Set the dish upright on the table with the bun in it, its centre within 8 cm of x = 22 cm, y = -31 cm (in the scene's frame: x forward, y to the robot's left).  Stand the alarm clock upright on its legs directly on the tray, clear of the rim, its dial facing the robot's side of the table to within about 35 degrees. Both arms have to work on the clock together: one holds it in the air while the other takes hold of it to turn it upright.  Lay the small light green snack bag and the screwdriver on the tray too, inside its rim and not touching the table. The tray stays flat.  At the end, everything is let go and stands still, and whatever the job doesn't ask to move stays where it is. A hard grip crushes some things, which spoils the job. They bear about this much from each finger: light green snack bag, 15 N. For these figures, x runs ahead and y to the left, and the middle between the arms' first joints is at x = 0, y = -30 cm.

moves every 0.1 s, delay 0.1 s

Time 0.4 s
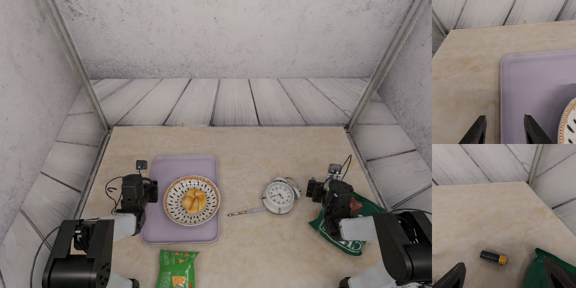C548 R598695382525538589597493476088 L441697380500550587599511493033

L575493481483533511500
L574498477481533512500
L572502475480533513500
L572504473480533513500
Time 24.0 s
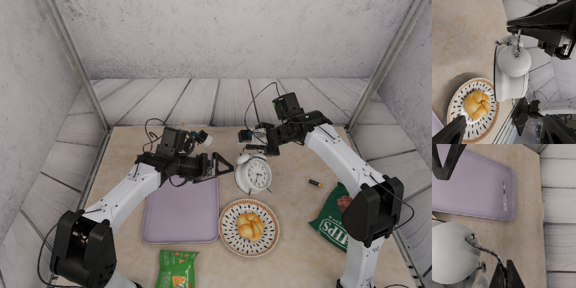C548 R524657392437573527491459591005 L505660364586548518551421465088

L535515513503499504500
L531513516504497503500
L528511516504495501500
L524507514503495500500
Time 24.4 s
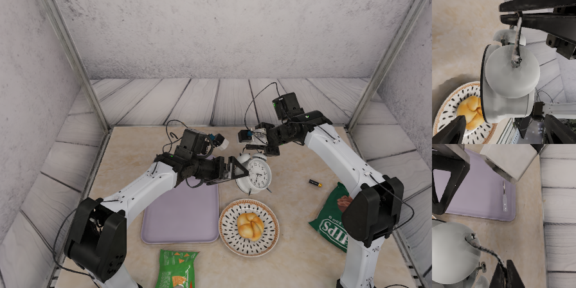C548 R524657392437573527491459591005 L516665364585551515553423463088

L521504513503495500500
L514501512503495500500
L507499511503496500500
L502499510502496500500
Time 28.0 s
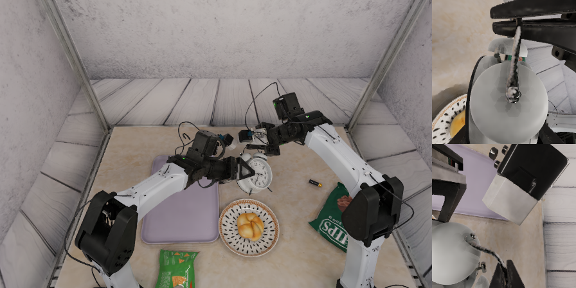C548 R525658392438573528492459591007 L522667367584551519554424464057

R499499499500499500512
R503499503503498499500 L500499497
R504499503503498499500 L500499497
R504499503503498499500 L500499497
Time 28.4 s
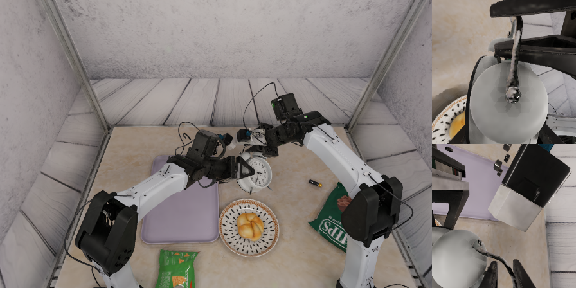C548 R523658391437573526493461592019 L522667368584551521555424465057

R515487498503498499500 L500499497
R525475493 L500499497
R532465482502497499500 L500499497
R536459473504496499500 L500499498
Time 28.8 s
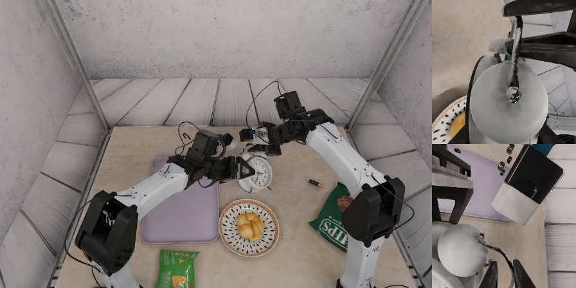C548 R526655391437573526491460591019 L522667368584551521555424464057

R516478460507490498500 L485503503505503500490
R495501452509485497500 L471507508510504499490
R477526446510480496500 L449514515518507499490
R465537447513477496500 L435515518524509498490
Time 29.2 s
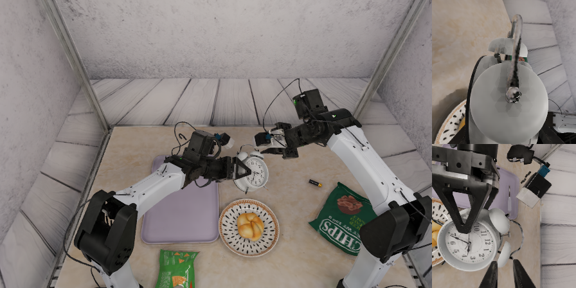C548 R530649374435573522480455587019 L515671371584550522555427459057

R461538449517476497500 L430509519530512496490
R461534451521476498500 L432502518535515495490
R461530452524476498540 L436500515537518494490
R461530454525477498540 L438504513536520495490
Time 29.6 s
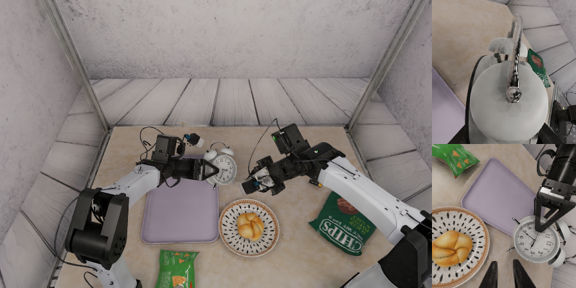C548 R517662351432573509454448572037 L488677381585543531552441438057

R461532455525478498540 L438514512533520495490
R461534455525478498523 L437518512531520496490
R461535455524479499514 L442513509529519495490
R460534455524479500500 L448507505528519494490
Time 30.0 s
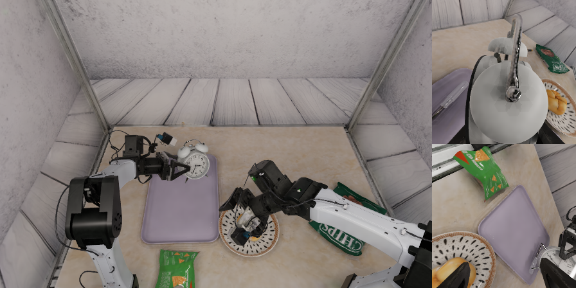C548 R504673329433574501434440545081 L464685392588534533544467417057

R461532458523480500500 L459506497522517492490
R461530461523481500500 L467507492517516491490
R467528472520486500500 L482517485508512489490
R475527481516490500500 L493524481502509488490
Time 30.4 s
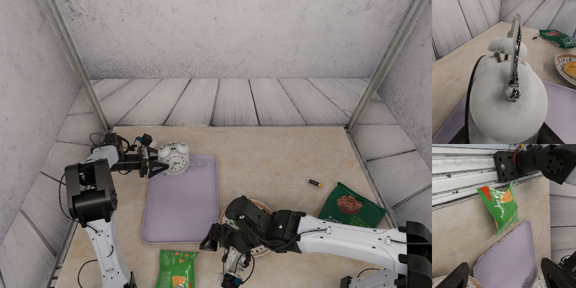C548 R494681312433574495426435518081 L449691398591530530533492406057

R486519497512497500500 L504524478496505487490
R492512507509501501500 L507518482494502488490
R497508511507503501500 L507509487493500488490
R499509510505503500500 L506509488491500489490
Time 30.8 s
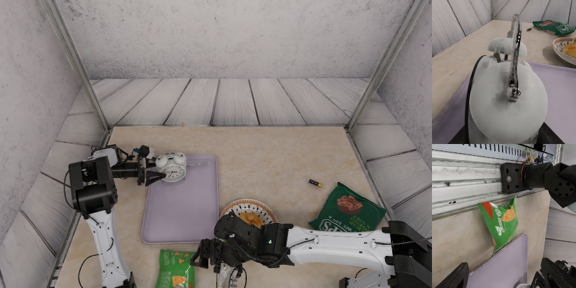C548 R489684307433574496426433507081 L447700396593527525526499404057

R500510508505503499500 L506509488489499490490
R500510508504503499500 L505507488488499491490
R500509506503502499500 L504506487487499493490
R500507504 L504506487486499493490
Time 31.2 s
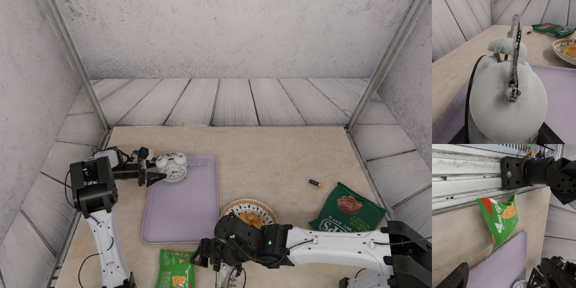C548 R489686308433574500426433506081 L447701397594522526526502403057

R500503502 L505506486486499493490
L504506486486499493490
L504506487487499494490
L503505489488500495490
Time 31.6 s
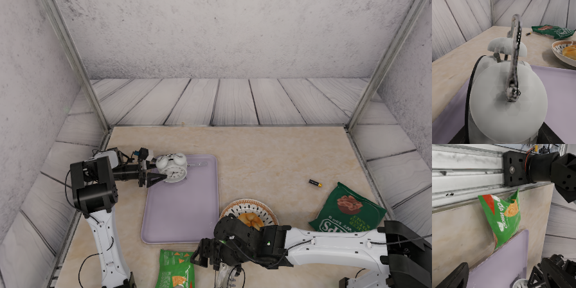C548 R489687309433574501426433505081 L448701396594520526526499404057

L503504490489500497490
L502504492490500498490
L501504494494500500490
L501504496496501501490
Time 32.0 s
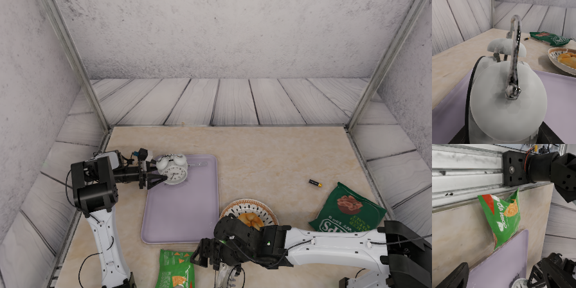C548 R489687309433574501426433505081 L449701394595518525527491404056

L500503497
L500503499
L499503500
L499503501
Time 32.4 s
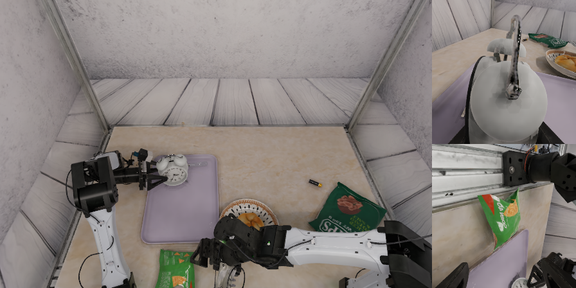C548 R489687309433574501426433505081 L449702393595517524526488404056

L499503501
L499503500
L499503500
L499503500
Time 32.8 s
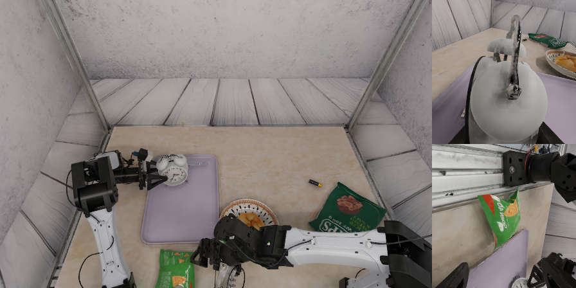C548 R489687309433574501426433505081 L449702393595518524526488404056

L499502500
L500502501
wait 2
R489510500 L500500501501500501525
R478520500 L500498501501500501525
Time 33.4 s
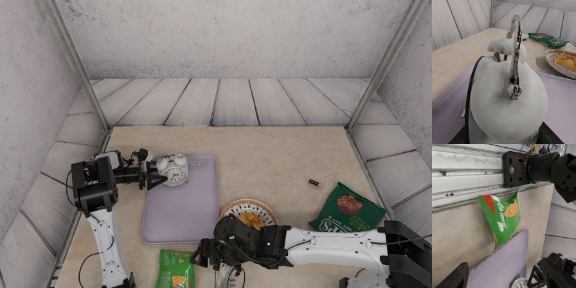C548 R489687309433574501426433505081 L449702393595519524526488404057

R466528500 L487495498501496501522
R458525500501499502500 L475486497502491497500
R453514503502500506500 L465478492502486495500
R452507506503501508500 L460467490504482495500
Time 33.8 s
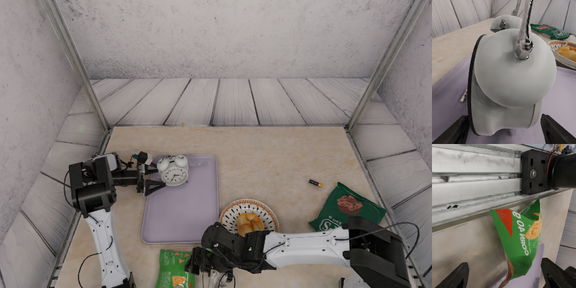C548 R481701307439579497421439505081 L442707390593525527531484406080

R460505506503502508500 L467457490507482496500
R467505506503503507500 L475453492509482497500
R475505505502503506486 L479455492509482497500
R479505506502503506486 L478457491509481496500
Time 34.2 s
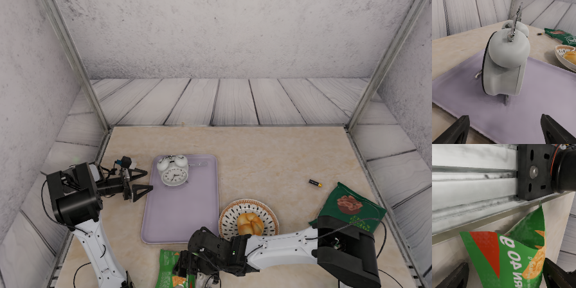C548 R473707308436577497423436504075 L433701383586526544549484414080

R485502505502503504492 L474456490509479497500
R490502504502503502500 L471455489510478497500
R493500504501503501500 L475456491510481498500
R494499504 L479459494510485498500
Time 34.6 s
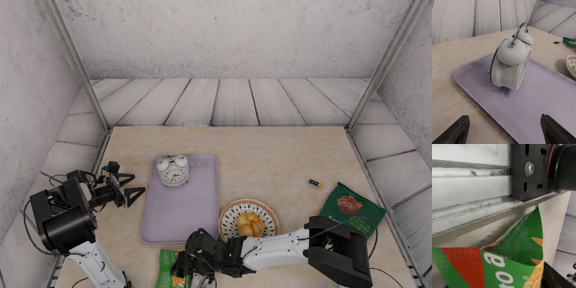C548 R471707308434575498425434504068 L425694377572526564569484429080

R494499504 L488466499509492498500
R494499504 L496473500509498498500
R495499503 L501478500508501498500
R497499503 L504480498508503499500
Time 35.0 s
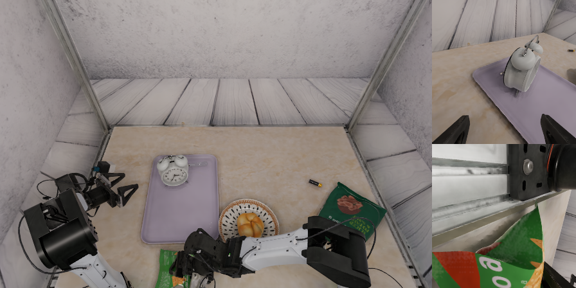C548 R470708308434575499425434504068 L421691377566525571575485436080

R498498502 L505481497508503499500
R498498501 L505481496508503499500
R499498500 L505482496507503499500
L505485497506504498500
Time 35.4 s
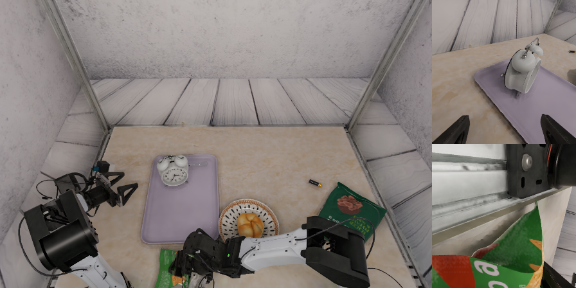C548 R470708309434575500425434505068 L422689377565524572575487436080

L504490498504503498500
L503496499502502498500
L501498499
hold
